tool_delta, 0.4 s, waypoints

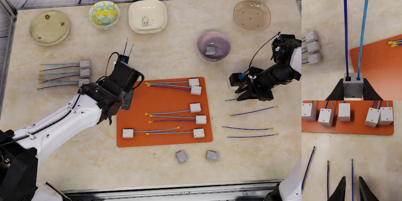R 261 814 340, -54 84 -9, -11 3 99, 23. L -136 771 341, -9 84 53, 96 22 -19, 24. Camera 853, -3 93 37, 100 4 0

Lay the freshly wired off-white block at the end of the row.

R506502499499503499501 L495468494494482438476
